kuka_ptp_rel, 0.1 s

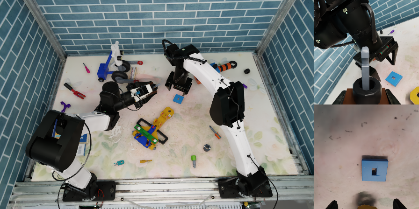R joints 29 142 137 -82 -2 54, 424 -64 74, 2 6 -100, -43 -90 -6, 66. L joints -21 96 39 50 38 36, 371 53 175, 51 -85 -12, -77 -39 -51, 48. Camera -100 31 833, 51 0 -86, -2 -100 -1

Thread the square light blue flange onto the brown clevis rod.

R: PTP_REL {A1 0.01, A2 -0.05, A3 -0.20, A4 0.13, A5 0.13, A6 0.05}
R: GRIP(66.0)
L: PTP_REL {A1 0.03, A2 0.00, A3 0.14, A4 -0.21, A5 0.06, A6 -0.01}
L: GRIP(33.9)
